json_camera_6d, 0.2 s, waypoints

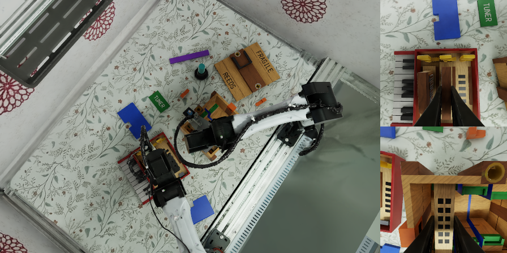R 51 29 919, -18 -1 98, 71 -69 13, 32. L -113 124 912, -28 -24 93, 84 -54 11, 16. Camera 985, 0 -19 -98
{"right": {"position": [0.051, 0.029, 0.919], "rotation": [-0.677, -0.724, -0.130, 0.713, -0.689, 0.127], "gripper": 0.032}, "left": {"position": [-0.113, 0.124, 0.912], "rotation": [-0.473, -0.810, -0.346, 0.837, -0.536, 0.112], "gripper": 0.016}}

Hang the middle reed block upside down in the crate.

{"right": {"position": [0.052, 0.030, 0.922], "rotation": [-0.679, -0.724, -0.122, 0.713, -0.690, 0.128], "gripper": 0.021}, "left": {"position": [-0.113, 0.124, 0.912], "rotation": [-0.473, -0.810, -0.347, 0.837, -0.537, 0.111], "gripper": 0.005}}
